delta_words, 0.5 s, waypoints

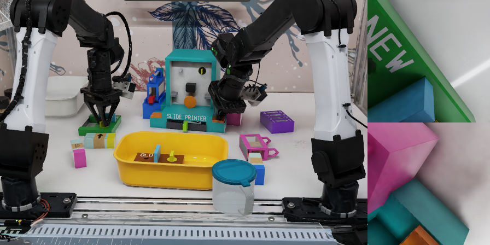R 98 418 1087, -21 88 43, 32 48 -81, 0. L -218 428 1078, 0 100 0, 76 0 -65, 25. Camera 467, 0 37 93, 100 0 0

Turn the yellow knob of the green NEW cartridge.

R down 5 away 1 tipaway 0 L right 0 tipaway 0 close 24
